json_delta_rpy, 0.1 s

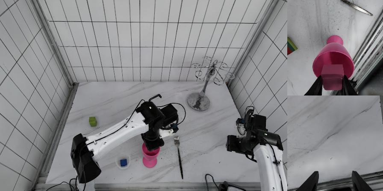R 196 -366 151, 32 -8 -95, -21 -98 1, 56. L 186 20 199, 3 -3 -100, -92 -39 -2, 31. Camera -130 60 897, 65 -1 -76, 0 -100 1

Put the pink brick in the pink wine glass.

{"left": {"position": {"x": -0.4, "y": 0.4, "z": -7.5}, "rotation": {"roll": 0.1, "pitch": -0.1, "yaw": 0.0}, "grip": 0.00}}
